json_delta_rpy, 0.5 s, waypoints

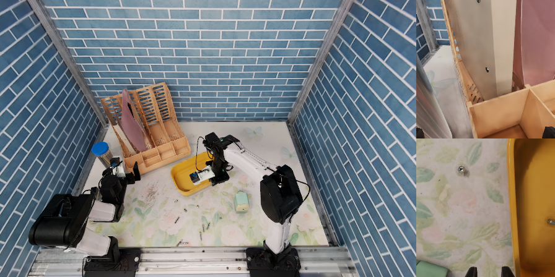R 277 -78 119, -9 21 -97, 92 39 0, 22. L 361 323 118, 97 12 -20, 12 -99 -3, 93. Camera -122 -51 901, 63 -1 -77, -1 -100 1

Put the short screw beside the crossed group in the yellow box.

{"right": {"position": {"x": -105.1, "y": -40.6, "z": -71.1}, "rotation": {"roll": 0.9, "pitch": 0.6, "yaw": 3.8}, "grip": 0.24}}
